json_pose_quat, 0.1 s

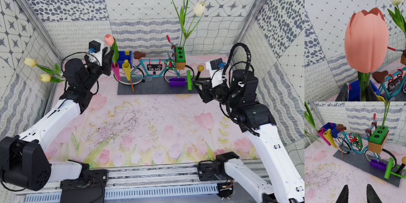R 284 -193 318, 77 51 -38, 48 -86 -16, 22. L 431 155 356, 90 -44 4, -43 -89 -17, 21. Camera -117 2 858, 51 -2 -86, -5 -100 -1
{"right": {"position": [0.284, -0.193, 0.318], "rotation": [0.206, -0.815, -0.166, -0.516], "gripper": 0.022}, "left": {"position": [0.431, 0.155, 0.356], "rotation": [0.101, 0.659, -0.214, 0.714], "gripper": 0.021}}

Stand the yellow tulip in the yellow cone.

{"left": {"position": [0.417, 0.162, 0.359], "rotation": [0.107, 0.654, -0.215, 0.718], "gripper": 0.022}}
